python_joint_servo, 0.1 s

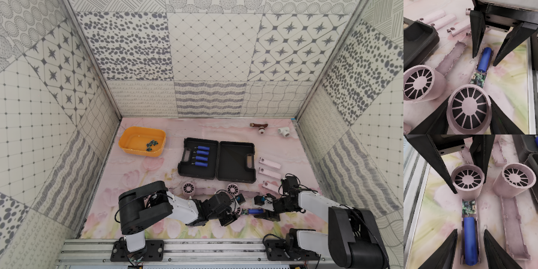R joints -2 72 20 -36 -44 -89, 148 -194 25, 5 70 -71, 100 -6 0, 43. L joints -69 103 40 22 0 2, 149 -92 33, 25 -71 -65, -94 -34 0, 58. Camera -120 62 886, 64 -1 -77, -1 -100 1
right.servo_j([-0.037, 1.263, 0.350, -0.628, -0.775, -1.548])
right.gripper.move(0.043)
left.servo_j([-1.211, 1.802, 0.693, 0.391, 0.002, 0.034])
left.gripper.move(0.058)

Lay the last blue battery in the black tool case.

right.servo_j([-0.038, 1.269, 0.350, -0.628, -0.774, -1.550])
right.gripper.move(0.044)
left.gripper.move(0.040)
